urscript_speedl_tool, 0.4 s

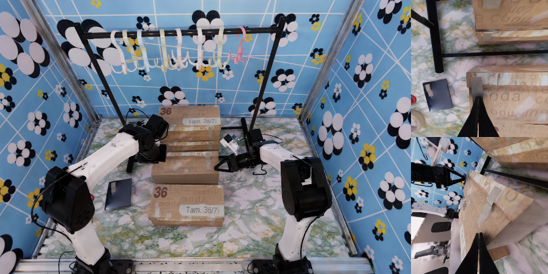R 42 742 454, -92 40 -5, 33 82 47, 0. L -203 727 486, -3 95 31, 100 3 0, 0. Camera 879, -1 77 64, 100 1 0

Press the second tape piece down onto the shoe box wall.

speedl(in_tool([0.000, 0.000, 0.000, 0.00, 0.00, 0.00]), a=5) # right
rq_move(255) # right
speedl(in_tool([-0.008, 0.001, 0.020, 0.00, 0.00, 0.00]), a=5) # left
rq_move(255) # left
